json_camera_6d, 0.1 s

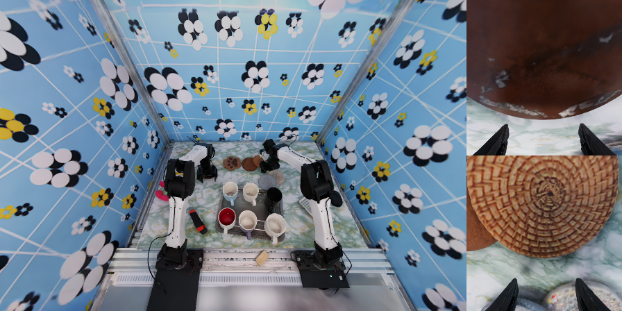R 217 96 924, -5 51 86, 94 -27 22, 57. L -151 155 880, 3 80 60, 99 -11 9, 73. Camera 798, -1 -64 -77
{"right": {"position": [0.217, 0.096, 0.924], "rotation": [-0.340, -0.816, 0.468, 0.939, -0.267, 0.218], "gripper": 0.057}, "left": {"position": [-0.151, 0.155, 0.880], "rotation": [-0.138, -0.595, 0.791, 0.990, -0.109, 0.091], "gripper": 0.073}}

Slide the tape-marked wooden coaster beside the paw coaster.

{"right": {"position": [0.210, 0.093, 0.941], "rotation": [-0.318, -0.831, 0.457, 0.947, -0.253, 0.199], "gripper": 0.056}, "left": {"position": [-0.151, 0.157, 0.892], "rotation": [-0.123, -0.618, 0.777, 0.992, -0.099, 0.079], "gripper": 0.072}}
